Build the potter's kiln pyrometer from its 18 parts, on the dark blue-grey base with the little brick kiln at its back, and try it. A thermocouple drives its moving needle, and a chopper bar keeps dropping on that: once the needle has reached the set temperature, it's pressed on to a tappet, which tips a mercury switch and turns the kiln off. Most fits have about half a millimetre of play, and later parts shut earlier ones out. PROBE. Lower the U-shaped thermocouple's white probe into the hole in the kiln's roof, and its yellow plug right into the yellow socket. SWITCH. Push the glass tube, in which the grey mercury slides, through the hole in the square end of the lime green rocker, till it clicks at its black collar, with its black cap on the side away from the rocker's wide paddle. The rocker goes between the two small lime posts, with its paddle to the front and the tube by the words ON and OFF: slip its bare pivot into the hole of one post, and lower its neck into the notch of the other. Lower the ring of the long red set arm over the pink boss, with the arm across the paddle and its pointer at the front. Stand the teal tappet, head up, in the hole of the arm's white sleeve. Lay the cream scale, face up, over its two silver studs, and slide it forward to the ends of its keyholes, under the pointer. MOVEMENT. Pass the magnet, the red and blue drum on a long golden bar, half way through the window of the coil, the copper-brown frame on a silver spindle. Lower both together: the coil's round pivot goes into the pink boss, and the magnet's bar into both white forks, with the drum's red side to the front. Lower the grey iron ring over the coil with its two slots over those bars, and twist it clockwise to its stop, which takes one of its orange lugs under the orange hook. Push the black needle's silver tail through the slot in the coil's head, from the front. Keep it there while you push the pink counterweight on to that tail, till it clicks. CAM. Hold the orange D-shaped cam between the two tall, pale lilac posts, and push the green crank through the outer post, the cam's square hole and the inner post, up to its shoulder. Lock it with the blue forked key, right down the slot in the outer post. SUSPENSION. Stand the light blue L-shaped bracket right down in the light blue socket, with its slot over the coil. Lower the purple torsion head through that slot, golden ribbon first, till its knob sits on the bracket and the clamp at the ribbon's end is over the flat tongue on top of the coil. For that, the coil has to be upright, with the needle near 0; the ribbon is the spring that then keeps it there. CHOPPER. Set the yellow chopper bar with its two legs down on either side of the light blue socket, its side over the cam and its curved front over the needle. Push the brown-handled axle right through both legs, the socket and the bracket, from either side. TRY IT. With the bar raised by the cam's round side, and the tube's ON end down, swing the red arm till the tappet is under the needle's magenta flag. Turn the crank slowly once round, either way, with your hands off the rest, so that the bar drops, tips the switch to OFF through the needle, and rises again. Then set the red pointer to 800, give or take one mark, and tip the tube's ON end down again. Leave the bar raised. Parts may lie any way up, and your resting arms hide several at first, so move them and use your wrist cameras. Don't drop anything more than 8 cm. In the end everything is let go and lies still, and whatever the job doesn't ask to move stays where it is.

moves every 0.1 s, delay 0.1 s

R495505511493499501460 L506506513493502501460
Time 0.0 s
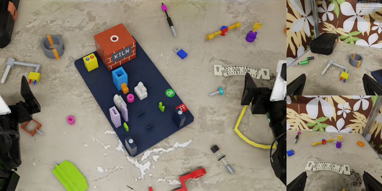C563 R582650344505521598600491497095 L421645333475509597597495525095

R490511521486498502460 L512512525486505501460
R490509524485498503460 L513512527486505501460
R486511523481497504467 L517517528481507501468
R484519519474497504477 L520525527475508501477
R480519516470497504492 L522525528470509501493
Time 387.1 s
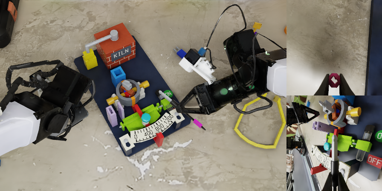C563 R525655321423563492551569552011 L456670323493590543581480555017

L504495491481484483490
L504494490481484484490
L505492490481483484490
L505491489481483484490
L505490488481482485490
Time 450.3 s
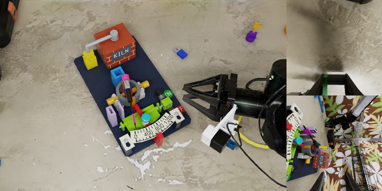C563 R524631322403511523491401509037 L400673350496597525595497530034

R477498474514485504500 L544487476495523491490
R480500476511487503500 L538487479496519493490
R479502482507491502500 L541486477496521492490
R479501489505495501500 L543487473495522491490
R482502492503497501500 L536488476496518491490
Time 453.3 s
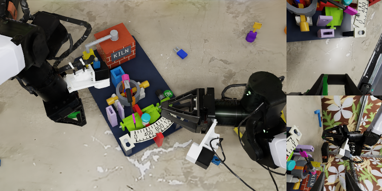C563 R512632313400505508495400496037 L467650314539589478540462417034

L541459478512524487490
L540459477512524487490
L540459476513524486490
L540459475513524486490
L528467479509517488490
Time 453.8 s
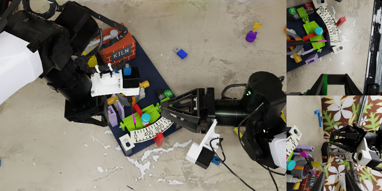C563 R512632313400505508495400496037 L483639310541589481511475404034

L528466478510517487490
L530466475511519486490
L525469479509516488490
L530467476511518486490
L531467476512519485490
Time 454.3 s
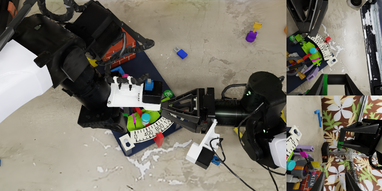C563 R512632313400505508495400496037 L494631304544588483487488402034

L525472478510516486490
L523484479509515487490
L518496483507512488490
L517505483505511489490
L514503484503509491490
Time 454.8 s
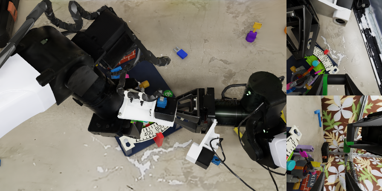C563 R512632313400505508495400496037 L501630300548586486473500404034

L510500487502507492490
L506497489501505493490
L503499487500504494490
L502499486499504495490
L501498487499504495490
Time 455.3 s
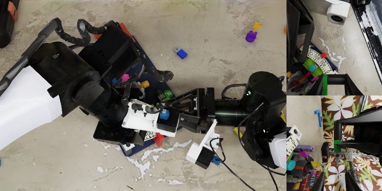C563 R512632313400505508495400496037 L503635299549586486470501405034

L501497487499504495490
L501498487499504495490
L500497487499503495490
L501494488499503495490
L502491489500503494490
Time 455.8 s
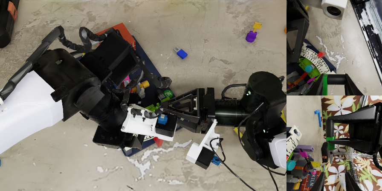C563 R512632313400505508495400496037 L502638298548586485470500405034

L503490489500504494490
L503490489500504494490
L502490489499504495490
L502490489499504495490
L502491490499503495490
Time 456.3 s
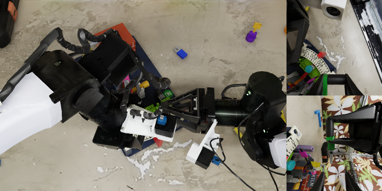C563 R512632313400505508495400496037 L502638298549586485470501405034

L502494491499503497490
L502498494
L502501497
hold
hold
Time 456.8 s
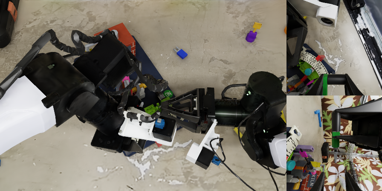C563 R512632313400505508495400496037 L503635296552584483467502406034

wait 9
R491501502499500498500
R483503504499500496500
R484502505500501496500
R485497511502503498500
R487495512503504500500
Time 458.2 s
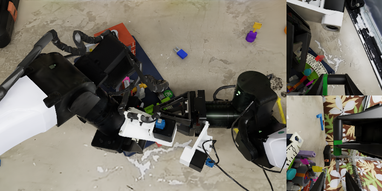C563 R508633311400508504492400499037 L503636296552584483467501406034

R486492512503504501500
R487490512504504502500
R491487512504504503500
R492488511504503503500
R491489510504502502500
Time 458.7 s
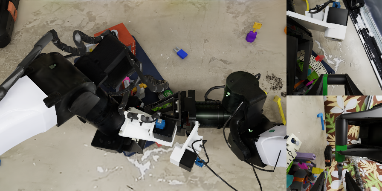C563 R504635312401509505491400500037 L503636296552584483467501406034

R490489508504501502500
R489489508504501502500
R493491508503501502500
R496492508503502502500
R498490508503502502500
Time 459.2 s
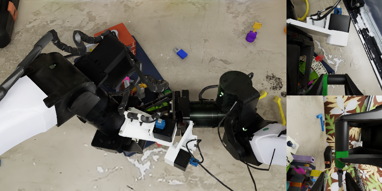C563 R501635312401509504491400499037 L503636296552584483467501406034

R498489508503502502500
R498489508503502502500
R498489508503502502500
R498489508503502502500
R498491507503502502500
R499494504502502501500
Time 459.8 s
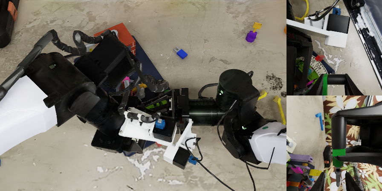C563 R501634313400509505491400498037 L503636296551584483467501406034

R500497502
hold
hold
hold
R500498500
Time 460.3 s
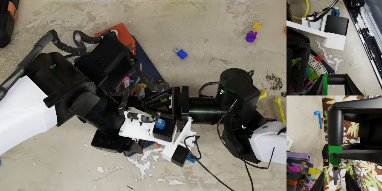C563 R501633314401508507492400498037 L503636296551584483467501406034

R500498499
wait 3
R500499499501500500463
R500499499501500500463
R500499500501500500484
R500499500501499500495
R500499500501500500495
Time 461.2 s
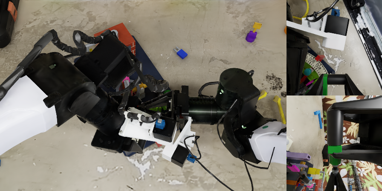C563 R500633314401508507492400497006 L503636296551584483467501406034

R500499500500500500495
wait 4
R500500499 L499500499499500500514
L498500498499500500514
L490488500498499501513
R500502499 L482475503498498501500
R500503499 L481471507496491499500
R501504498 L482474510493484498500
